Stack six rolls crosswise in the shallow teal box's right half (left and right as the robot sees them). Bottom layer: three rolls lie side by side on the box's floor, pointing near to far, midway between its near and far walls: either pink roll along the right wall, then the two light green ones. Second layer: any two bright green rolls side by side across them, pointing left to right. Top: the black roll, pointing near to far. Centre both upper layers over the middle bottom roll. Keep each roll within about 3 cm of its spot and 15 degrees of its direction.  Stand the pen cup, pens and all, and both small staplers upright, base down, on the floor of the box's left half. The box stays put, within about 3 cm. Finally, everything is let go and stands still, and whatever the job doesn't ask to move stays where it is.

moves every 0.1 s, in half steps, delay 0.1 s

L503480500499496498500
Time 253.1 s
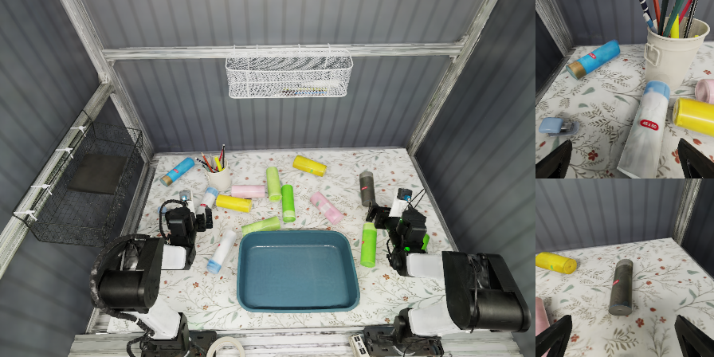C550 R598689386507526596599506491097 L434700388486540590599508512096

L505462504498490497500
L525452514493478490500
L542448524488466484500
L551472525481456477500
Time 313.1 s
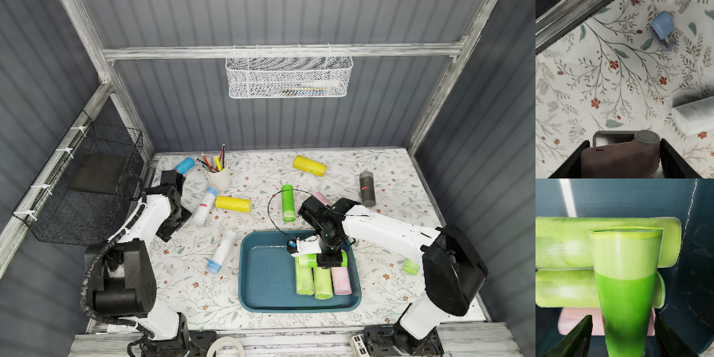C550 R543700342498600500499500600060 L426696365472594518554500584062

R501448504500508500500 L556446491507504502490
R515462504498516501500 L550450490507500502490
R528476501497524500500 L556456488507500502490
R537478503497532500500 L572458487507502502490
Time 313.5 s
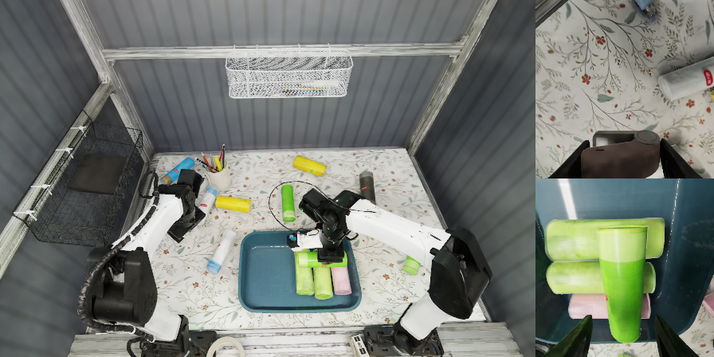C550 R544694342498600500503500600060 L437692363473595519558500581062

R529482506498528501500 L557462490507502502490
R531488505498528501500 L554464490507500502490
R535494504496530501500 L557466490508500504490
R542496504496534501500 L573468488508502504490
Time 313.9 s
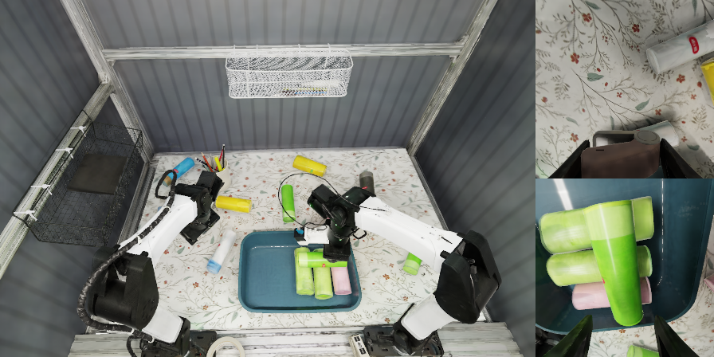C550 R549691343498600501516499599060 L449690360474595520562501578062

R532498503497528502500 L558472492508502501490
R530498500497528502513 L554478492507500502490
R531498502497530502513 L558484492504498502490
R538498504495534504507 L574486490505502504490
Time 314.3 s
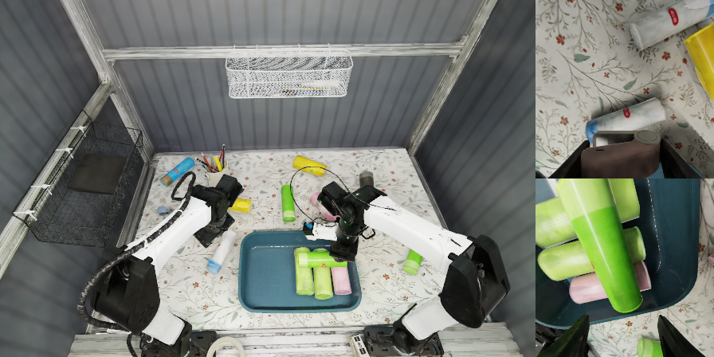C550 R555691344499600500530500595072 L460689358475594523566499576062

R530500503495528504500 L560486493
R528500501496528505500 L556490491504500502490
R530502500496530505500 L558494492502500503490
R536500501496534505500 L573498491502502503490
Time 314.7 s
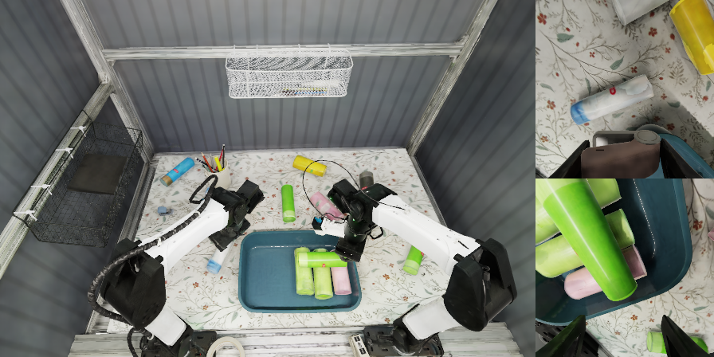C550 R560691344499600500543501590072 L472690355477594524568499573062

R525500504498528504500 L558496492
R527500503496528505500 L554504492504502502490
R532502503496532505500 L556512491504502502490
R540502503496536505500 L562520494504504502490
